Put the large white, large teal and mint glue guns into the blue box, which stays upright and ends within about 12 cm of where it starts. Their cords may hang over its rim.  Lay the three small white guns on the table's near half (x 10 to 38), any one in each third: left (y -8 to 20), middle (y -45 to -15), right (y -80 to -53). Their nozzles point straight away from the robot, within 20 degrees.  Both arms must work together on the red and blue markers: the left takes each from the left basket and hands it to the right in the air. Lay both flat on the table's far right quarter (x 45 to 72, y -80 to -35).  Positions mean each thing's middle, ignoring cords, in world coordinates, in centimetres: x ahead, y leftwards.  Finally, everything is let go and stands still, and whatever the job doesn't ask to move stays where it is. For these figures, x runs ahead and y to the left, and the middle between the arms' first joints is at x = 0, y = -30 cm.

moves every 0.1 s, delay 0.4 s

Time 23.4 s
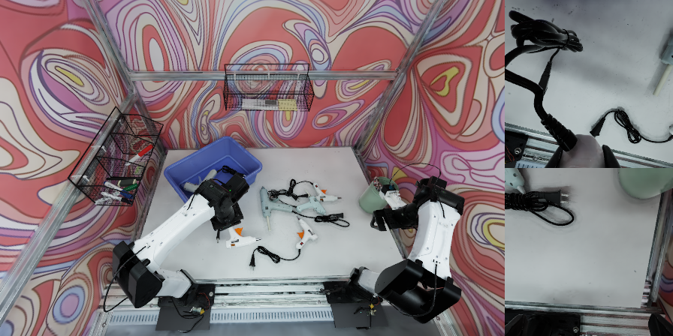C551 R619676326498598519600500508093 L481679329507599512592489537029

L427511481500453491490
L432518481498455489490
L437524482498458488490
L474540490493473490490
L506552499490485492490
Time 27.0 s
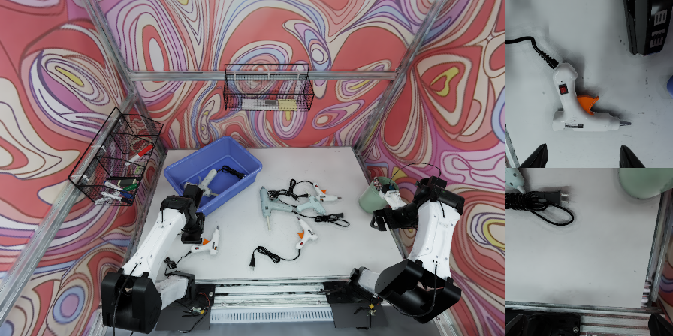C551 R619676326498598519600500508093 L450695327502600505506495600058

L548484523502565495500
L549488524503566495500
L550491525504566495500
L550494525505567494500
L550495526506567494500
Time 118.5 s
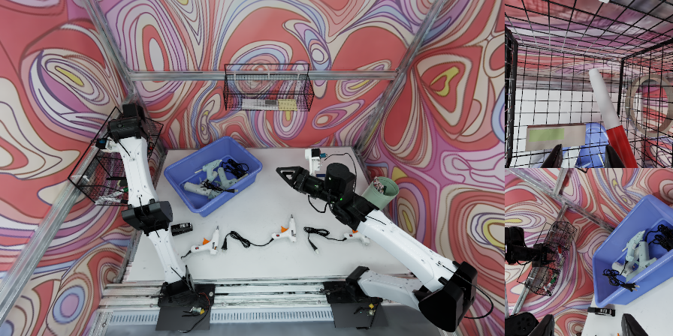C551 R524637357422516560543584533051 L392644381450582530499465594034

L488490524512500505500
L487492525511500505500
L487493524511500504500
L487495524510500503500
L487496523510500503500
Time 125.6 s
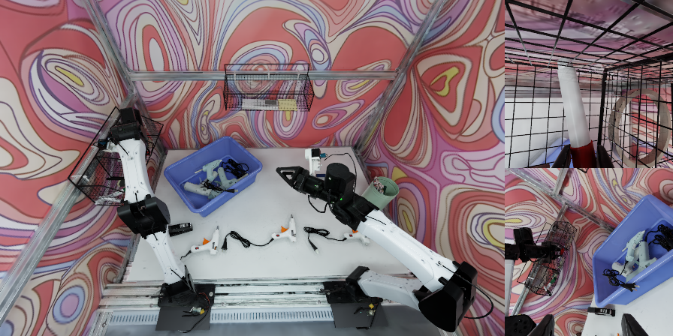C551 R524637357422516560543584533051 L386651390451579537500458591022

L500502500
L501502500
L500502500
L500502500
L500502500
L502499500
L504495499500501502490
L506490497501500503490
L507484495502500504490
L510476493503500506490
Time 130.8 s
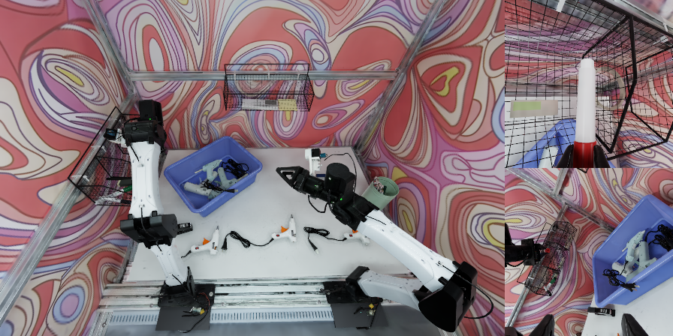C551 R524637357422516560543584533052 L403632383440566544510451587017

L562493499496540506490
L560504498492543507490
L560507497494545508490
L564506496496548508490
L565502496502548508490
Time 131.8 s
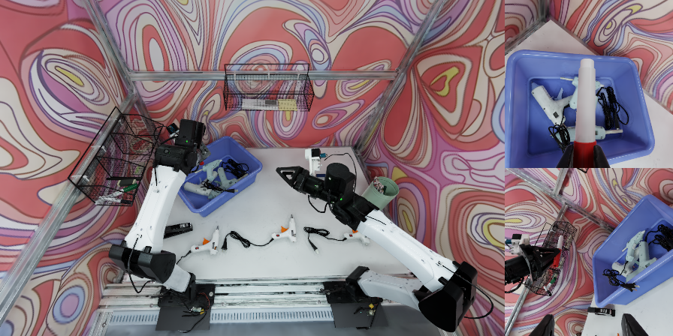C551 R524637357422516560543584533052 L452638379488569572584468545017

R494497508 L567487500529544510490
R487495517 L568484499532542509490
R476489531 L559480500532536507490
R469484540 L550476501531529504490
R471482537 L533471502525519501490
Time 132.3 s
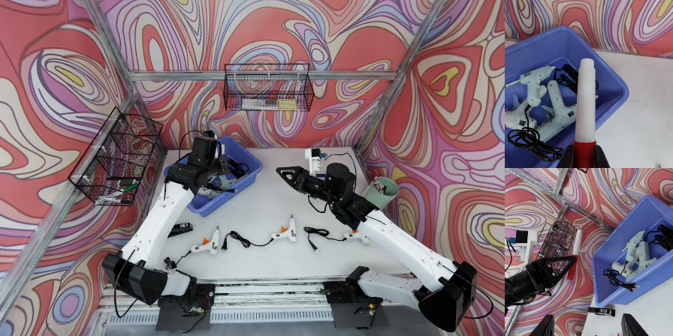C551 R524637357422516560543584533052 L473644376519564575597479494017

R476484531 L520469501519512498490
R488489516 L511469500513507496490
R495492507 L508475499510505495490
R499496502 L506480498507504495490
R500497501 L506482497506504496490
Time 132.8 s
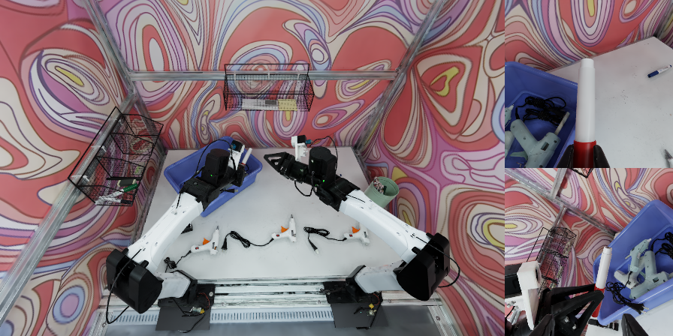C551 R514634371422518560544584532052 L493649375543548576587499451017

R500497501 L505485497504503496490
R500497501 L503490498503502497490
R500497501 L502496499
R499498501
hold
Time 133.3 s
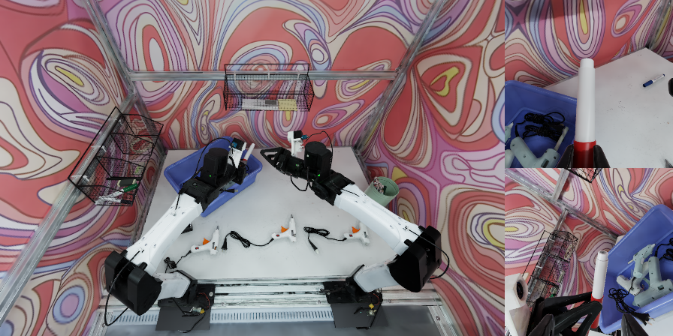C551 R511633373422517560543584533052 L494643375548541578585501447017

L500503500
L500503500
L500502500
L500502500
hold
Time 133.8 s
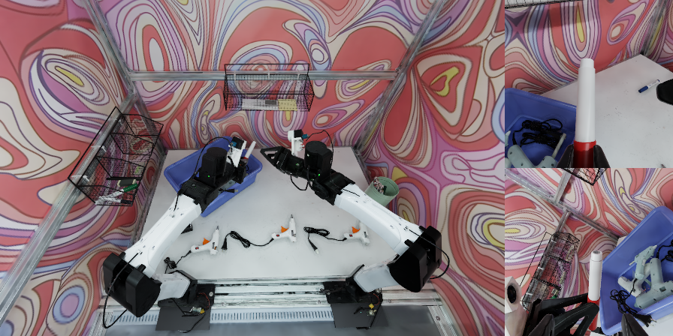C551 R511631373422516560543584533052 L495641375550537578584501446017

hold
R494503508
R487506516499500501500
R478508524499500502500
R472509527498501502500
R471506525
R472501523
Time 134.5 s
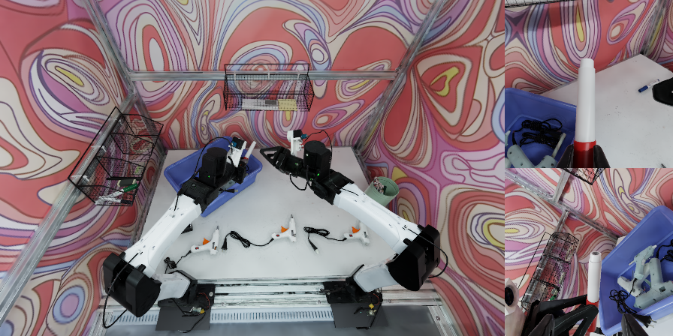C551 R510632375422517560543584533052 L495641375550537578584501446017

R483497514
R493495507
R500495502
R501495501
R501495501501500501460
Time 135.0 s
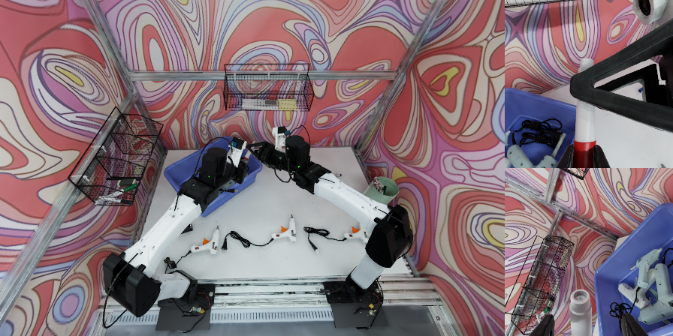C551 R499637385422518560543585530052 L495641375550537578584501446017

R501496500501500501460
R501497500501500501467
R501499500501500500485
R501499500501500500487
R501499500501500500487
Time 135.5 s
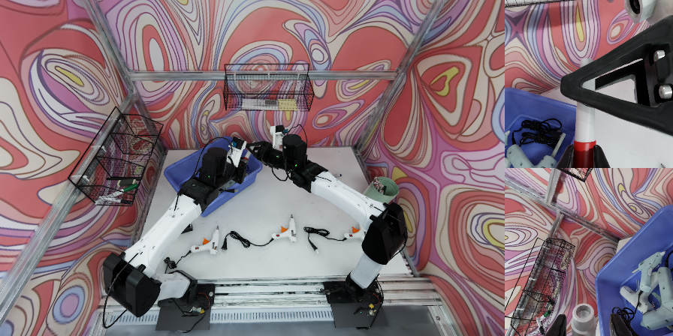C551 R498637386422517560542586530024 L495641375550537578584501446017

R501499500501500500487
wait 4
L500501500499500501525
L500501500499500501525
L500500500500500501520
R500502499 L500498501
R500504499 L500497501
R501504499 L500497501
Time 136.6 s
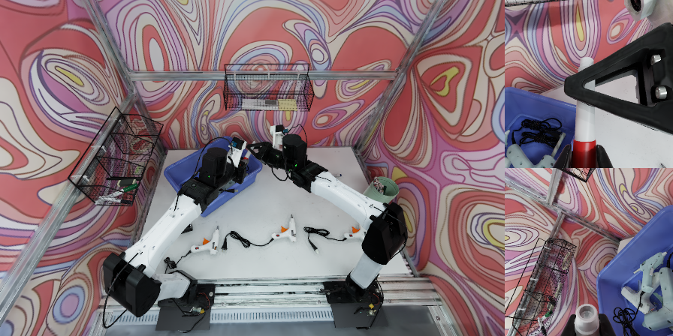C551 R498636386422516560542586531014 L495642374550538578584501446030

R501504499 L500497501
R501504499 L500497501
R500504499 L495493492
R501503499 L489489483
R512496504 L475482468500497500500
R523489509 L463477456500495500500
R542495515489501499490 L444479453500487500500
R557498518480503498490 L431487455498480501500
R559511512470506498490 L432500466495478501500
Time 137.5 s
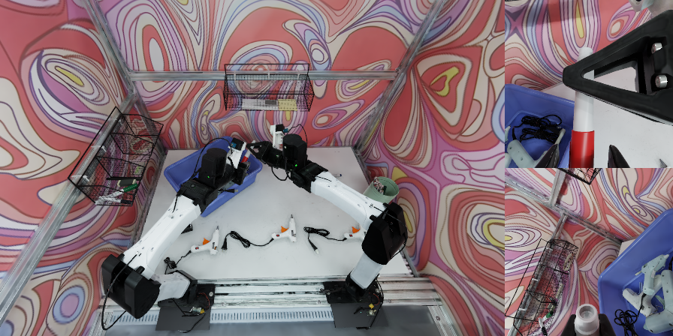C551 R498636386422516560541585531014 L494641372550539578584500446040

R554526505462508499490 L442509474493480501500
R548545499456510498490 L464516487493487501500
R546556498453513497490 L481518494493492501500
R546564502452517496490 L492517499494496501500
R549573505452521494490 L495514500495497501500
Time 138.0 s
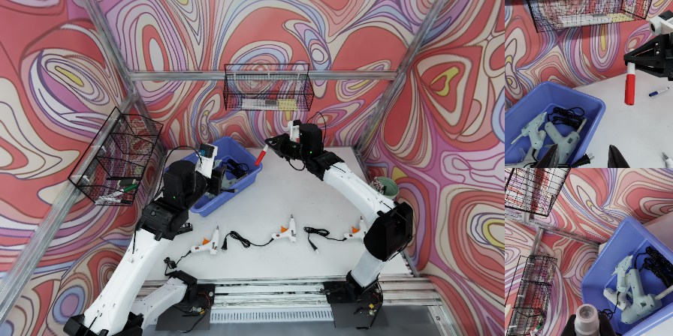C551 R518640396429531563548587510014 L474626355537532587592502460040

R551576504453525493490 L496512500496498500500
R553573502455528491490 L497511500497498500500
R555568503458532489490 L497509500497498500500
R556565503461534487490 L497505500
R558566502464536485490
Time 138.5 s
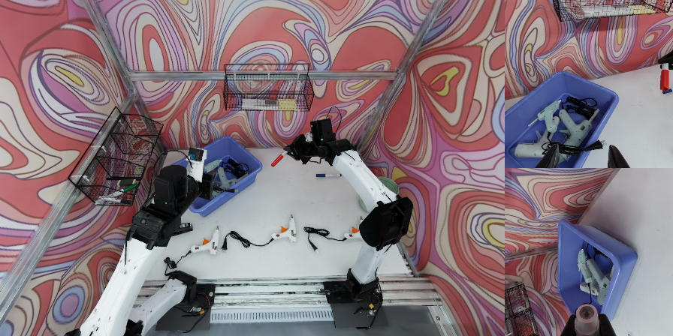C551 R537657399443564552548577458014 L467628353530535589595502467040

R560567500465538484490
R558570499468538482490
R555572498471537482490
R542571494475528484490
R530568492480520488490
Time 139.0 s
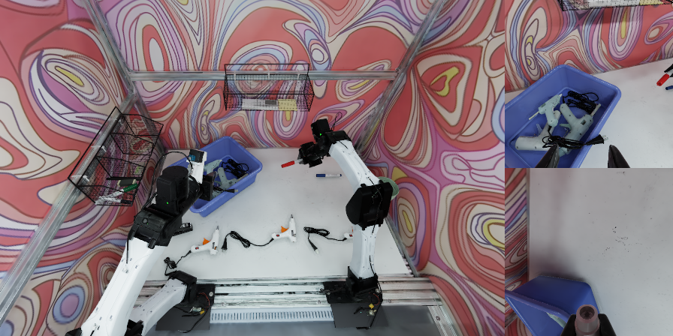C551 R557681404471589534531543415014 L467631353528538588595501469040

R518560491485513492490
R512553493488508494490
R509546495492506496490
R507543496493505497490
R507532494494504497490
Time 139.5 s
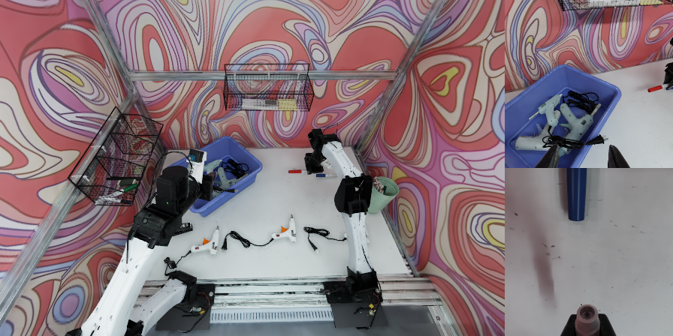C551 R572706407495599514505514401014 L467631353528538588595501469040

R506521496496504497490
R507516494495503498538
R507515493495503498538
R506514492494503498527
R506514491494503498500
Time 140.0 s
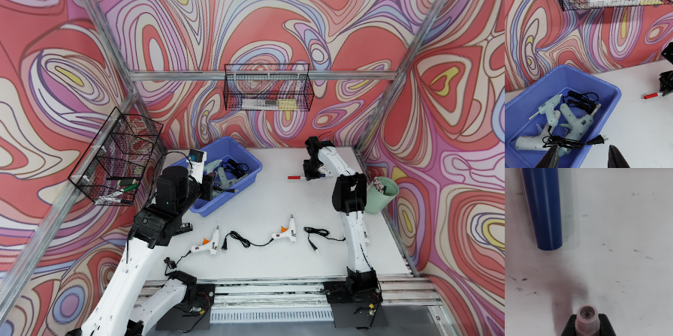C551 R573717407497599510502510401014 L467631353528538588595501469040

R506513491494503498500
R505511491495502498500
R504506493496502498500
R502502495
R500500497
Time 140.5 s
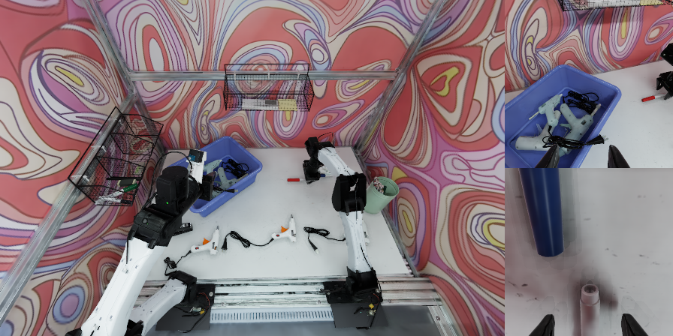C551 R573719407498599510501510401051 L467631353528538588595501469040

hold
hold
R499485499
R499472498
R498449494502499501500
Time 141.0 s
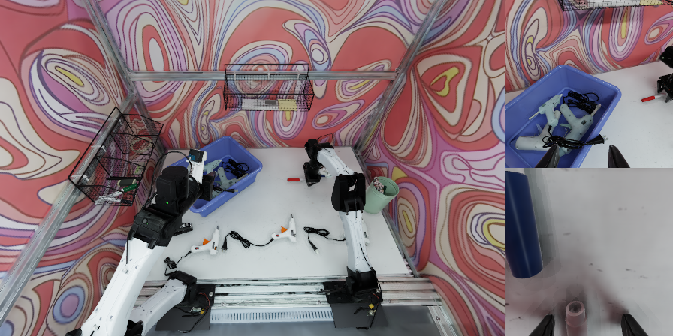C551 R575721406500600506499506400051 L467631353528538588595501469040

R497433488504499501500
R495425475507499501500
R492411468513499501500
R492412469516500501500
R489423477518499501500
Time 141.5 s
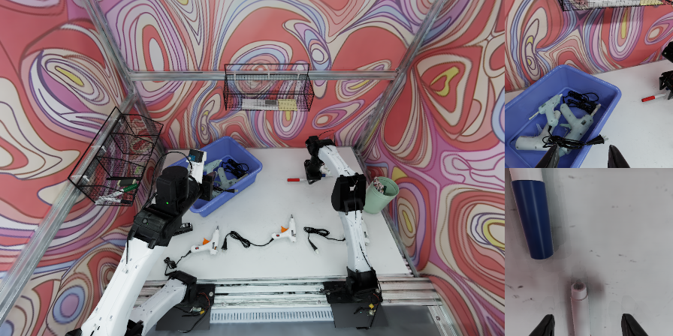C551 R575715405501600505499505400051 L467631353528538588595501469040

R490454492514499501500
R494480499509500501500
R496492506506500501500
R497492506506500501500
R497488507506500501500
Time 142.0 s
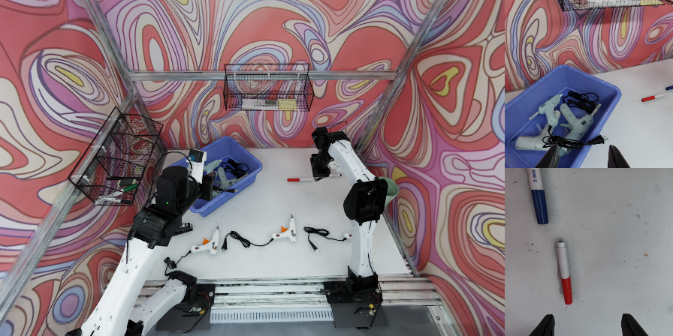C551 R574690392501599513499513401051 L467631353528538588595501469040

R497488507506499501500
R497489505506499502500
R497489504505499501500
R497490502504499501500
R498492500
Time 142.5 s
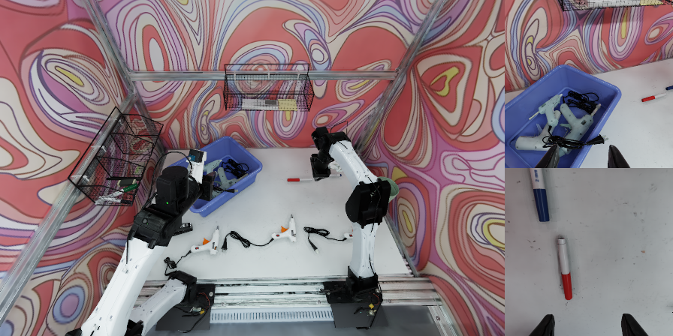C551 R573689391501599515498515401051 L467631353528538588595501469040

R499495500
hold
hold
hold
hold
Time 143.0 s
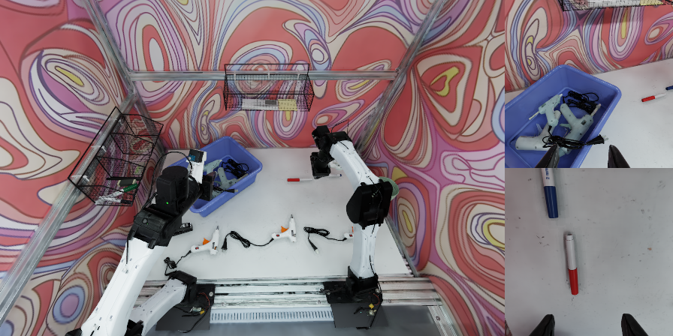C551 R573686393501598519499519402051 L467631353528538588595501469040

hold
hold
hold
hold
hold
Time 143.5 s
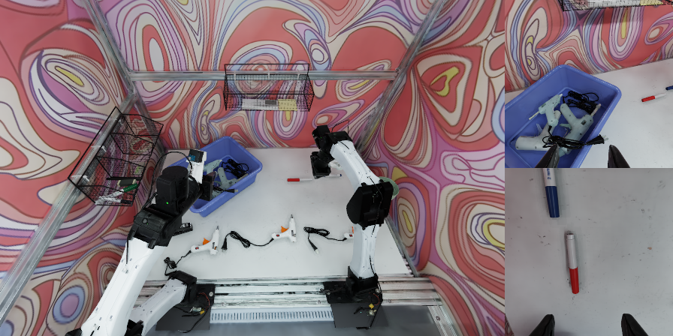C551 R573686393500598520499520402051 L467631353528538588595501469040

hold
hold
hold
hold
hold
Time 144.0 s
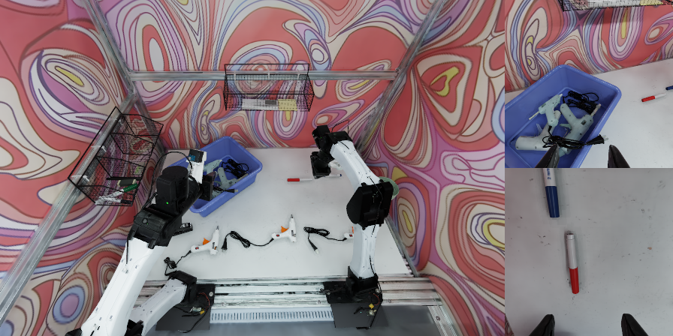C551 R573686393500598520499520402051 L467631353528538588595501469040

done
